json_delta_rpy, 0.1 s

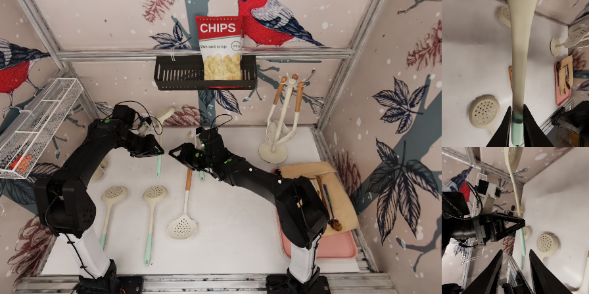R 376 104 235, 37 87 -33, 16 -41 -90, 41. L 420 178 197, 27 -52 -81, -13 -85 50, 15. Camera -113 -56 874, 64 0 -77, -1 -100 0

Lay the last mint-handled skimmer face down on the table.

{"right": {"position": {"x": 4.2, "y": -0.2, "z": -7.2}, "rotation": {"roll": -2.7, "pitch": 0.9, "yaw": -0.7}}, "left": {"position": {"x": 4.3, "y": 10.1, "z": -8.7}, "rotation": {"roll": 2.7, "pitch": 1.1, "yaw": 0.7}, "grip": 0.00}}
